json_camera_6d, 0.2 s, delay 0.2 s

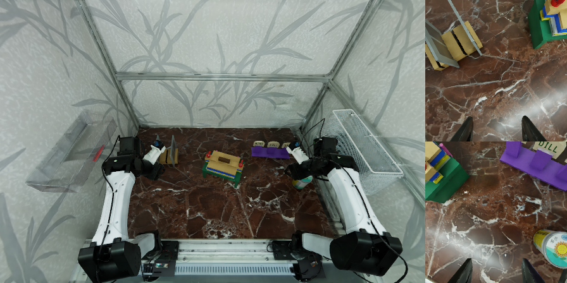R 351 128 772, -25 23 94, 91 -27 31, 50. L -237 118 750, 22 18 96, 89 36 -27, 49. Camera 886, 1 -64 -77
{"right": {"position": [0.351, 0.128, 0.772], "rotation": [-0.330, -0.933, 0.144, 0.909, -0.273, 0.314], "gripper": 0.050}, "left": {"position": [-0.237, 0.118, 0.750], "rotation": [0.395, -0.915, 0.088, 0.893, 0.359, -0.271], "gripper": 0.049}}

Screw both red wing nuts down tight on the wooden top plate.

{"right": {"position": [0.351, 0.107, 0.765], "rotation": [-0.365, -0.931, 0.027, 0.895, -0.342, 0.287], "gripper": 0.051}, "left": {"position": [-0.236, 0.106, 0.760], "rotation": [0.364, -0.931, 0.033, 0.900, 0.342, -0.269], "gripper": 0.050}}
